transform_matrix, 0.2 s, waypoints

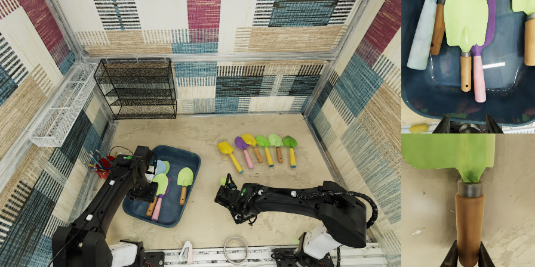R 161 -110 30, 20 -16 -97, 33 -92 22, 23. L 194 270 123, -2 0 -100, -22 -98 0, 43. Camera -116 64 876, 64 -1 -77, -3 -100 -1
right matrix: 0.922 0.332 0.198 0.161 0.365 -0.917 -0.162 -0.110 0.128 0.222 -0.967 0.030; gripper: 0.023
left matrix: 0.975 -0.220 -0.015 0.194 -0.220 -0.975 0.004 0.270 -0.016 0.000 -1.000 0.123; gripper: 0.043

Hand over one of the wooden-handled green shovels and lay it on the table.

right matrix: 0.925 0.322 0.203 0.160 0.365 -0.902 -0.232 -0.126 0.108 0.289 -0.951 0.029; gripper: 0.000
left matrix: 0.975 -0.221 -0.017 0.195 -0.221 -0.975 0.001 0.269 -0.017 0.003 -1.000 0.123; gripper: 0.044
